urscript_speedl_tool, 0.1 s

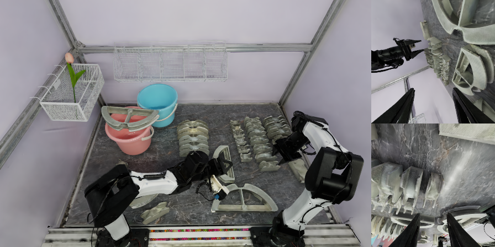R 421 764 423, -20 98 -3, 32 3 -95, 46. L 167 721 360, 85 38 37, -44 89 9, 66. Camera 864, 0 77 64, 100 0 0

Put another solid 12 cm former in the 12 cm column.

speedl(in_tool([0.057, 0.024, -0.013, -0.11, 0.14, -0.70]), a=5) # right
rq_move(95) # right
speedl(in_tool([0.000, 0.000, 0.000, 0.00, 0.00, 0.00]), a=5) # left
rq_move(69) # left
